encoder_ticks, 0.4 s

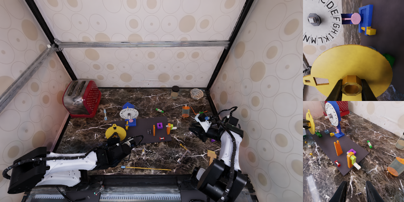R joints -35 67 49 -62 -62 -80, 242 -291 205, 56 70 -45, 78 -63 0, 29. L joints -67 72 24 -9 -63 39, 229 155 122, 91 13 -39, -39 -1 -92, 30. Camera -127 -56 885, 64 -1 -77, -1 -100 0
1652,2805,2601,1337,1347,1138,29,1285,2864,2327,1947,1331,2497,30

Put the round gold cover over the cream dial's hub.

1652,2805,2601,1337,1347,1138,29,1272,3060,2307,2581,1217,2858,17
